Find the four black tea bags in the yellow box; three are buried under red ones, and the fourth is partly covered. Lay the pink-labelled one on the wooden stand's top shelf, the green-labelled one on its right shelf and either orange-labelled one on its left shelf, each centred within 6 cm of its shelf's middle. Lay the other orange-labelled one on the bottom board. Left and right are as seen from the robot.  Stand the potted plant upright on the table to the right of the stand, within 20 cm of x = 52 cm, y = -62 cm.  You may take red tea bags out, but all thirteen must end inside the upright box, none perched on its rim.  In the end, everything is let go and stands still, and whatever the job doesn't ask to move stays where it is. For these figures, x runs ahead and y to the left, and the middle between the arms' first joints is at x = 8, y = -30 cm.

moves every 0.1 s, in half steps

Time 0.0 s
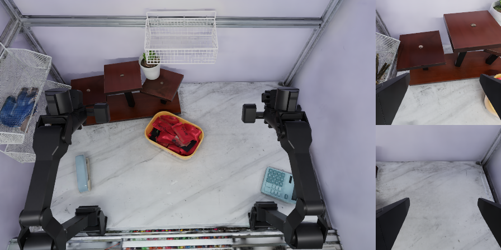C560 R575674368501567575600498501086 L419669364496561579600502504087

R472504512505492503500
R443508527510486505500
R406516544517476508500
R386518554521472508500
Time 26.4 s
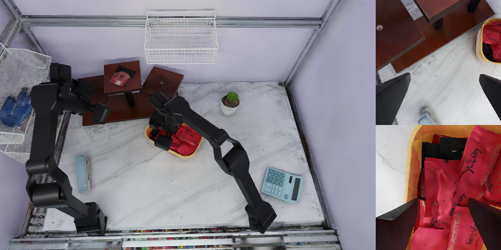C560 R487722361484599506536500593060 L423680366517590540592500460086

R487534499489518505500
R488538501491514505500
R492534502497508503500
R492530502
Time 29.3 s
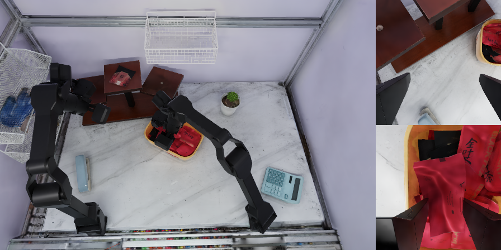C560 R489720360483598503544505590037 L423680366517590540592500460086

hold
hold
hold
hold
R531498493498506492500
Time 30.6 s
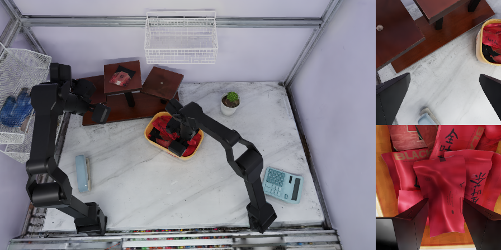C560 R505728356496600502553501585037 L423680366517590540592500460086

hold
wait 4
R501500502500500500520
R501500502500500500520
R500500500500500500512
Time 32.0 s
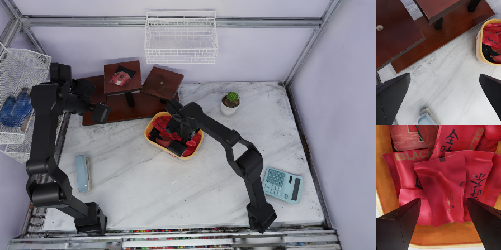C560 R505727357495600502553501585057 L423680366517590540592500460086

R490444509501500502500
R456438544504502520500
R427452573504502536500
R411472590506502544500
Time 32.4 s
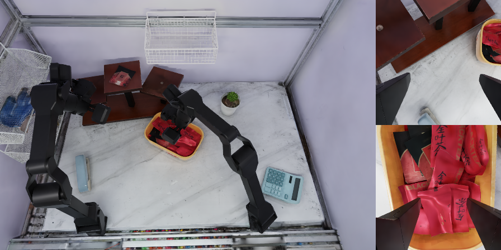C560 R495717367480598504554507584057 L423680366517590540592500460086

R413488588506502542500
R440520553503502524500
R469544521501500510500
R490538503
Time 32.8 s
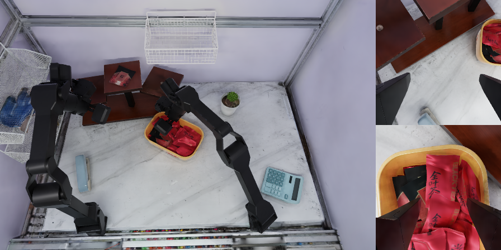C560 R485722376465594506553514583057 L423680366517590540592500460086

R498516501
hold
hold
hold
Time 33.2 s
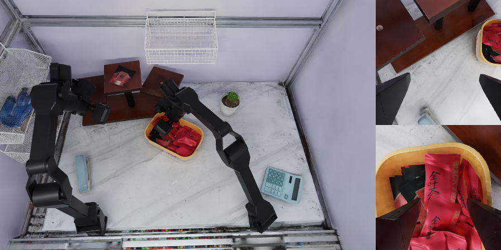C560 R485723376465594506553514583057 L423680366517590540592500460086

hold
R488514503498502499500
R474528510496504499500
R476536509
R483534507
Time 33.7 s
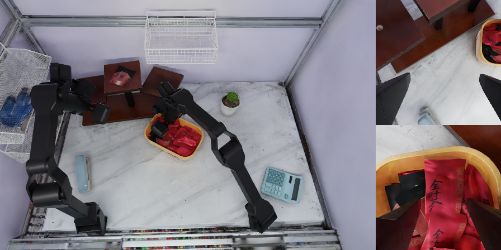C560 R481728377466594505555516582057 L423680366517590540592500460086

R487530504
R488528503
R494518502
R500508500
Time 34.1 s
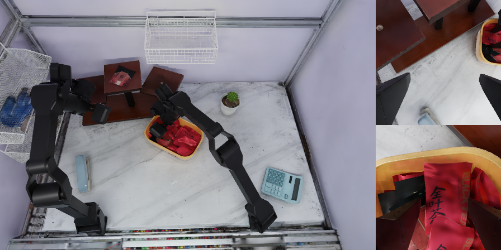C560 R479732377465594505554516583057 L423680366517590540592500460086

hold
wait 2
R502502499499500498495
R500500500499500498495
R499498502500500500492
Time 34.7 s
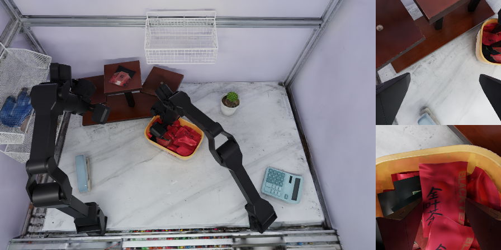C560 R479732377466594505554515582050 L423680366517590540592500460086

R500500500500500500492
R500500500500500500495
R498498499500500500492
R500500500500500500495
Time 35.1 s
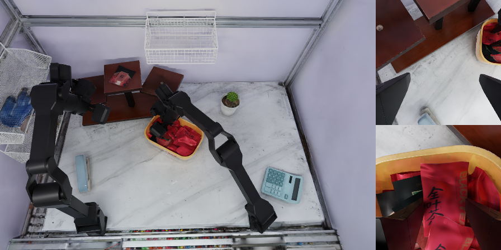C560 R479732377466594505555515582046 L423680366517590540592500460086

R500500500500500500495
R494490495508500514506
R485476490520500527500
R472462489527500536500
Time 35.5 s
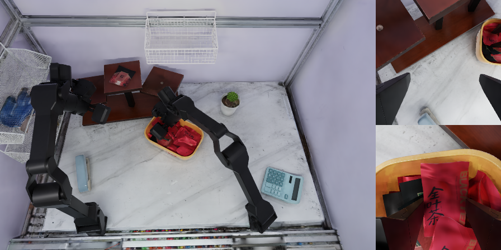C560 R478730376456589513553514583046 L423680366517590540592500460086

R464454490528500538500
R467452487520498527500
R471450487514498519500
R486470494505500509500
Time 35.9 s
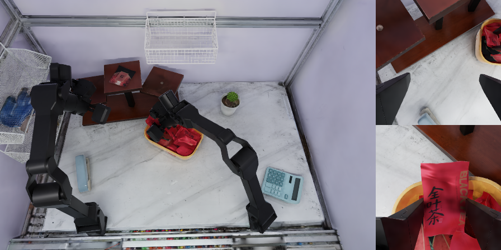C560 R472722375442578523551513585046 L423680366517590540592500460086

R495492497
R498494499
R498494501
R498496499
R498494501
R498496499
R498496499
hold
R521490486499500496500 L527518500500518506500
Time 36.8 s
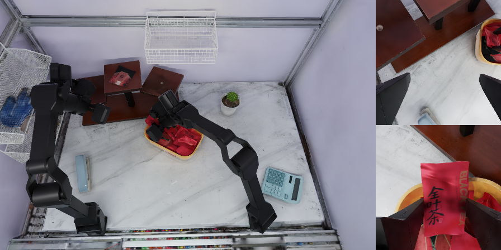C560 R472721374441578523551514585046 L423680366517590540591501459086

R541482469495500491500 L554534501498536513500
R570476453492500486500 L587558500494558523500
R591482447486502481500 L606572499491570527500
R609488452489504482500 L618580499492576529500
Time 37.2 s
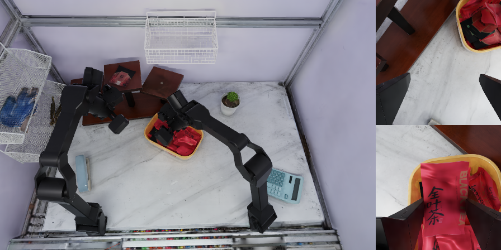C560 R485714365448583519552513584046 L441692366518594529566510426086

R617492458493506483500 L618580499492578529500
R627500470496508485500 L618578499492578531500
R630506475497508484500 L619578501492578531500
R633506478498510486500 L606578505495566524500
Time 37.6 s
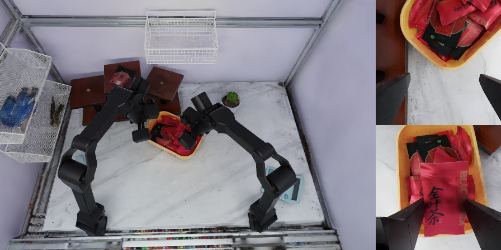C560 R510711359457588520557510582046 L465708366510598515516514402086

R631506477498510486500 L592580509495556520500
R631506477498510486500 L558570513497530511500
R633506478498508486500 L532562516499510504500
R629504478498508486500 L510532512
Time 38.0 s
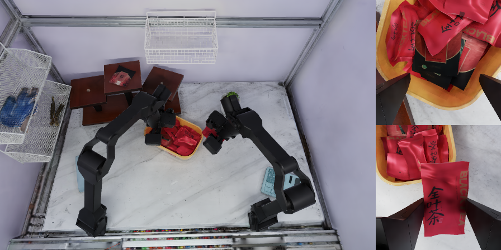C560 R536711355466591522562504578046 L476721368506599512496512401086

R625504479496508487500 L503512503
R596504481497506490500
R573504485498506492500
R535504490
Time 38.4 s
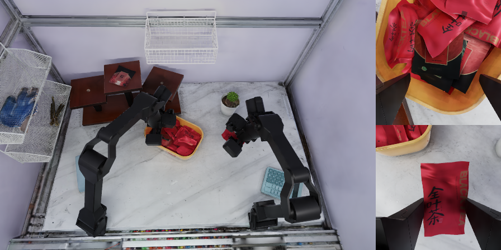C560 R554710353472593523565501576046 L476722368506599512496512401086

R513504494
R501504496
R501506498
R501504498
R501506498
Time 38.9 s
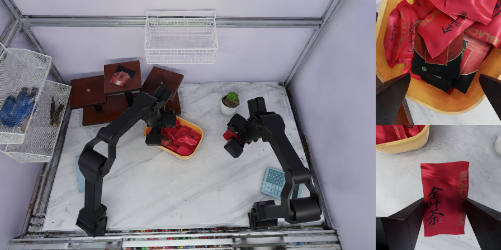C560 R554710352472593523565501576046 L476722368506599512496512401086

R501504498
hold
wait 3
L501512496487492498500
L501524489474486495500
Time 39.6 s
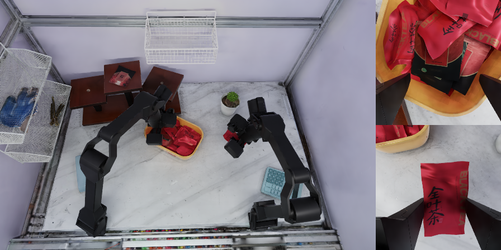C560 R554710352472593522565502576046 L476723368507599507499507400086

L502530491467486495500
L500530492465490495500
L500518506475498499500
L498512513482506501500
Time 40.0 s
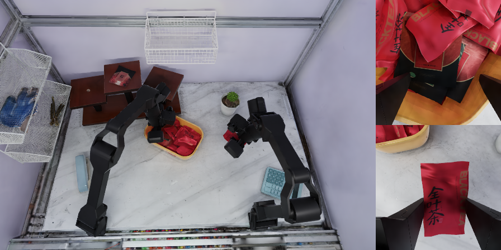C560 R554710352472593522565502576046 L476728368509599487505487401086

L499506525491516507500
L497504532498522509500
L498506521502514506500
L497508505
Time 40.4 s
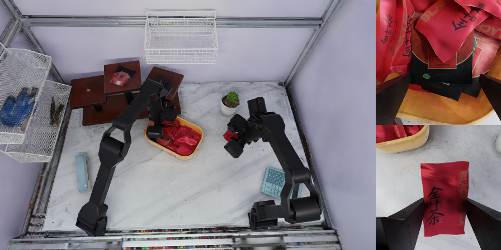C560 R554710352472593522565502576046 L475729372503599485494485401086

L501514498496500501500
L501516498
L501516498
L499514496
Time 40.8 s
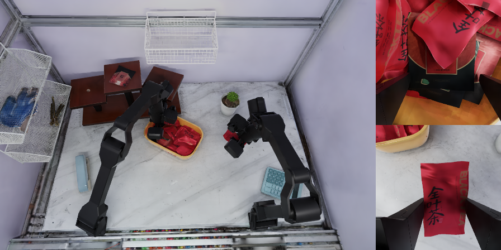C560 R554710352472593522565502576046 L476732372503599484494484401086

L498508499
hold
hold
hold
L500500500498500501495
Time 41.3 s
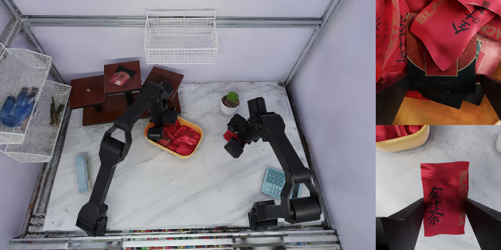C560 R554710352472593522565502576046 L476732372503599484494484401085

L500500500498500501495
L500502500500500500495
L500500500500500500495
L502502499500500500495
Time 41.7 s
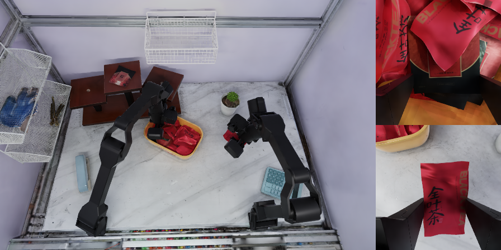C560 R554710352472593522565502576046 L476733372503599484494484401075

L502500499500500500495
L498500501500500500495
L500498500500500500495
L490488493510500505509
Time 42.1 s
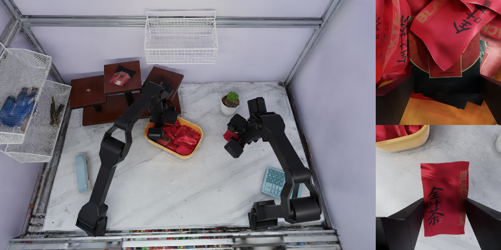C560 R554710352472593522565502576046 L475732371503599484494484401074

L478478488520500513500
L471474487524500518500
L471470494524500520500
L471468500521500521500
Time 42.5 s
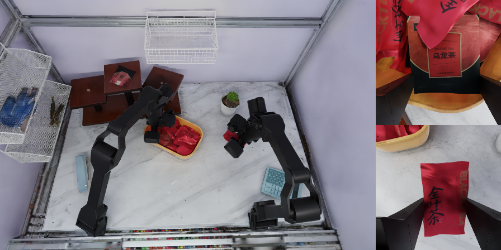C560 R554710352472593522565502576046 L470726369491600500495499400075

L472470504518500520500
L471474506515502515500
L464480506512502513500
L472474504512504499500
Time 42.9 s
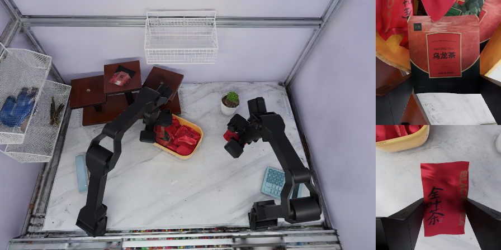C560 R554710352472593522565502576046 L464721370481598510493509401075

L475462501513504486500
L487472499509504487500
L496490499
hold
